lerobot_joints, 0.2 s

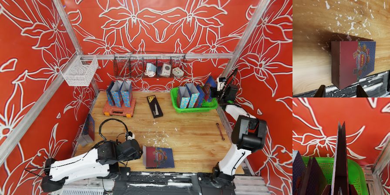R joints -12 107 78 11 -18 -7, 559 -371 234, 95 11 -29, 12 -99 1, 24. L joints -69 35 36 -59 -10 -74, 90 152 132, 35 -43 -83, 7 -87 48, 38. Camera -151 72 881, 67 6 -74, 7 -100 -2
{"right_j1.pos": -11.6, "right_j2.pos": 107.0, "right_j3.pos": 77.6, "right_j4.pos": 11.5, "right_j5.pos": -18.3, "right_j6.pos": -6.9, "right_grip.pos": 25, "left_j1.pos": -68.5, "left_j2.pos": 34.6, "left_j3.pos": 36.0, "left_j4.pos": -58.8, "left_j5.pos": -9.9, "left_j6.pos": -74.3, "left_grip.pos": 40}

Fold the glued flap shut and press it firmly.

{"right_j1.pos": -11.0, "right_j2.pos": 110.1, "right_j3.pos": 73.0, "right_j4.pos": 19.7, "right_j5.pos": -17.4, "right_j6.pos": -6.3, "right_grip.pos": 21, "left_j1.pos": -68.5, "left_j2.pos": 34.6, "left_j3.pos": 36.0, "left_j4.pos": -58.8, "left_j5.pos": -9.9, "left_j6.pos": -74.3, "left_grip.pos": 40}
